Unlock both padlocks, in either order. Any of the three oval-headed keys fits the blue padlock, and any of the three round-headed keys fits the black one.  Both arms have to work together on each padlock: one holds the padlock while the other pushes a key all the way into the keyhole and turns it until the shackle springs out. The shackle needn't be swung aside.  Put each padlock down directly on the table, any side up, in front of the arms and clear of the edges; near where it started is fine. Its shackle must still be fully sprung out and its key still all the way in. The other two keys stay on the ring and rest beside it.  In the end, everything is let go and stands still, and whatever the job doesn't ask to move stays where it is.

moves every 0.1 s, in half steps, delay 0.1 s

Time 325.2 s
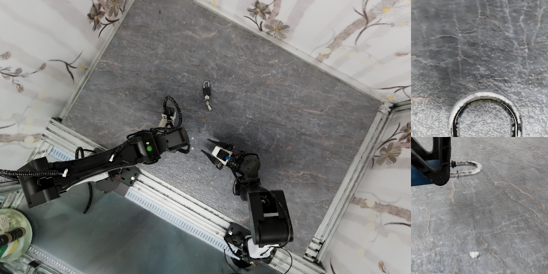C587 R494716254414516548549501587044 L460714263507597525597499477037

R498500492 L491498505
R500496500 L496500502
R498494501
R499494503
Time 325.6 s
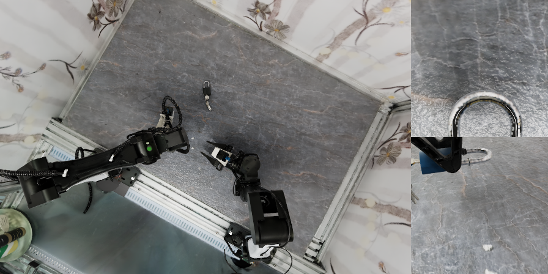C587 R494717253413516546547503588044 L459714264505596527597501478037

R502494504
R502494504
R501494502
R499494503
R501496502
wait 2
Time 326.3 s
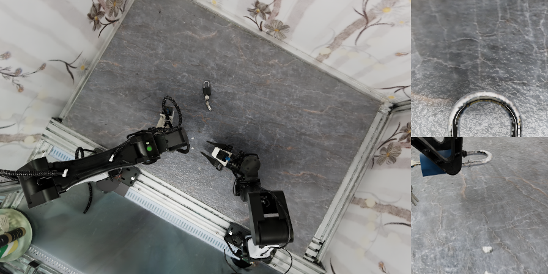C587 R494717253413516546547502588044 L459714264505596527598501478037

hold
L507510508493500499490
L514520517488500502490
L525526525481500503490
L539526529479506500490
L546520530485508497490
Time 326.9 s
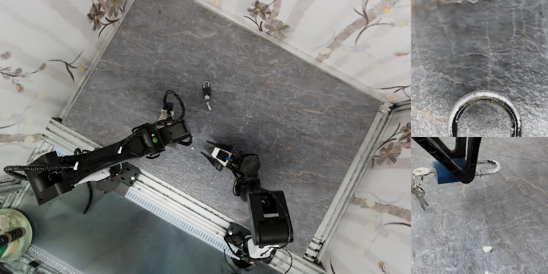C587 R494717253413516546547502588044 L460719269500598520598504482037

L545518528490508494490
L542518527494508494490
L540518531495508496490
L537518535497508495490
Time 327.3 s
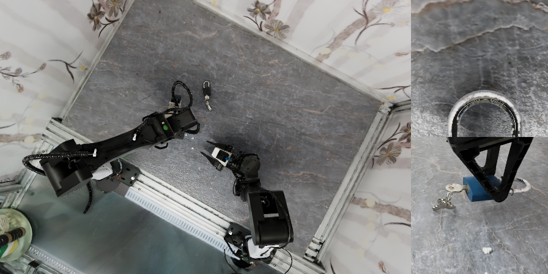C587 R494716253413516546547502588044 L466722274500598517598503481037

L534518534497506495490
L525510521497506495490
L522508520498506496490
L521504518498506496490
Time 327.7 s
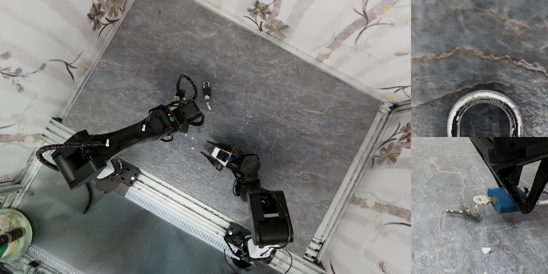C587 R494716253413516547547502588044 L468725279501598517598503481037

L518504517498506496490
L515504515498506496490
L511504512496506497490
L512504514496506497490
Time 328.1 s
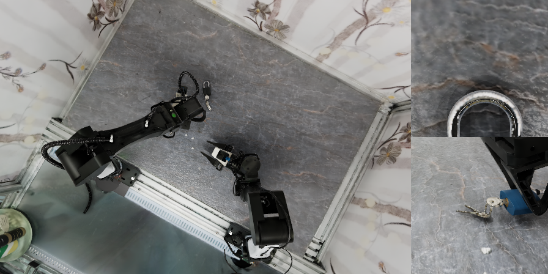C587 R494716253413516547548502588044 L470726283501598518598503481037

L513504511496506497490
L510502510498506496490
L508502511498506496490
L509500509498504496490
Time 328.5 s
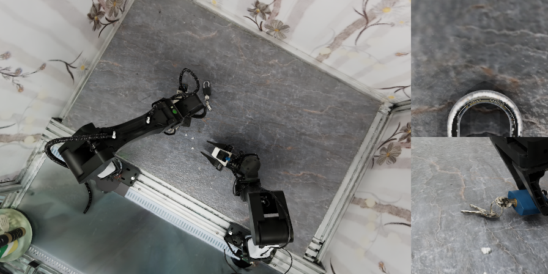C587 R494716253413516547548502588044 L470726285501598518598503480037

L509502504496504497490
L512500501496506497490
L510500497496506497490
L508500498496504497490
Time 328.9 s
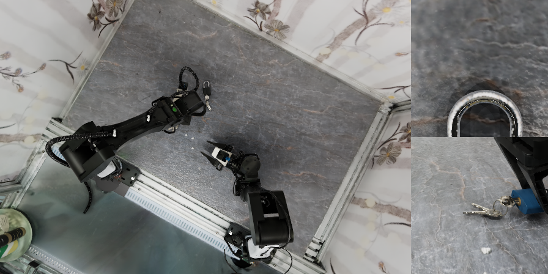C587 R494716253413516547548502588044 L470726286501598518598503480037

L508500498496504497490
L508500498
L505500497
hold
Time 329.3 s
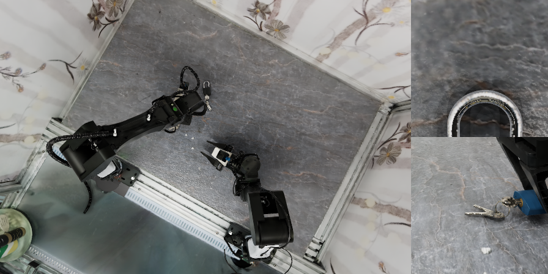C587 R494716253413516547548502588044 L471726286502599516598501479037

hold
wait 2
L501502506
L502504512
L502506517
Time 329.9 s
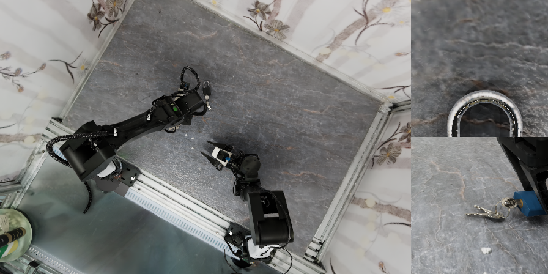C587 R494716253413516547548502588044 L471727286502599516598501478037

L502506520502500499490
L502506520506500499490
L502506520508500498490
L502504520510500497490
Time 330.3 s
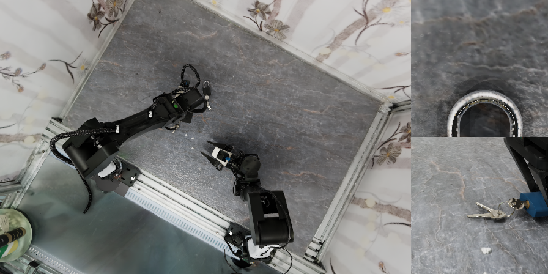C587 R494716253413516547548502588044 L472728288503599516598501478037

L499504519512500498490
L495506516513500500490
L490508515514498501490
L488508511513498502490
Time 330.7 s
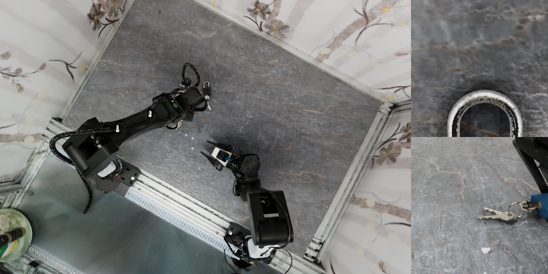C587 R494716253413516547548502588044 L473728291506598520597499478037

L487506509513498502490
L489502508511498503490
L489502506509498504490
L488500502506500503490
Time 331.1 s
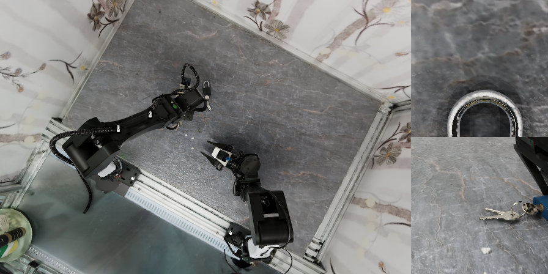C587 R494716253413516547548502588044 L473728292506597523598499478037

L488502499506500503490
L488502499
L490500499
L490500499
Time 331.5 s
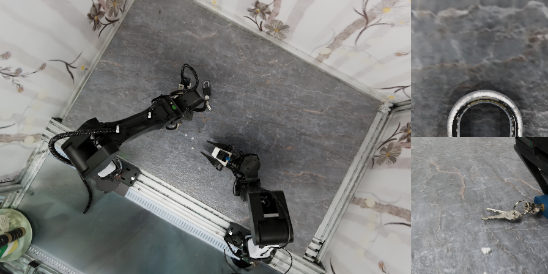C587 R494716253413516547548502588044 L473728292506596526598500478037

L491500496
L494500497
L494500497
L496500497
